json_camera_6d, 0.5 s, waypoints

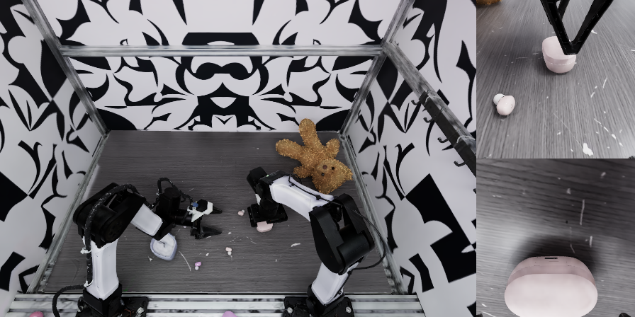R 96 224 894, 0 63 77, 98 -16 13, 77. L -71 224 905, 96 17 21, 0 77 -63, 78. Camera 891, 1 -62 -78
{"right": {"position": [0.096, 0.224, 0.894], "rotation": [-0.203, -0.757, 0.622, 0.979, -0.158, 0.128], "gripper": 0.077}, "left": {"position": [-0.071, 0.224, 0.905], "rotation": [0.273, -0.609, -0.745, -0.002, 0.774, -0.634], "gripper": 0.078}}

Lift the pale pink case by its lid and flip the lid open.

{"right": {"position": [0.095, 0.233, 0.910], "rotation": [-0.217, -0.763, 0.609, 0.976, -0.170, 0.134], "gripper": 0.077}, "left": {"position": [-0.072, 0.224, 0.905], "rotation": [0.273, -0.609, -0.745, -0.002, 0.774, -0.634], "gripper": 0.077}}
